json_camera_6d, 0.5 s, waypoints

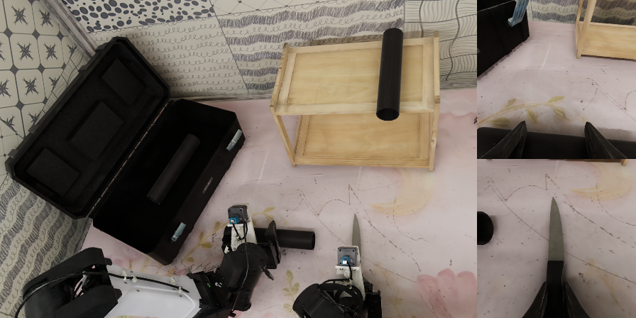R 226 233 835, 31 -35 88, 94 -3 -35, 18. L 43 147 916, 26 -54 80, 93 -8 -36, 61. Camera 866, -30 -53 -79
{"right": {"position": [0.226, 0.233, 0.835], "rotation": [-0.151, -0.937, -0.315, 0.938, -0.035, -0.346], "gripper": 0.018}, "left": {"position": [0.043, 0.147, 0.916], "rotation": [-0.256, -0.835, -0.487, 0.930, -0.077, -0.358], "gripper": 0.061}}

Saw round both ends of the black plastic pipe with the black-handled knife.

{"right": {"position": [0.219, 0.226, 0.831], "rotation": [-0.117, -0.931, -0.345, 0.952, -0.007, -0.306], "gripper": 0.000}, "left": {"position": [0.047, 0.173, 0.930], "rotation": [-0.190, -0.885, -0.424, 0.934, -0.030, -0.356], "gripper": 0.060}}
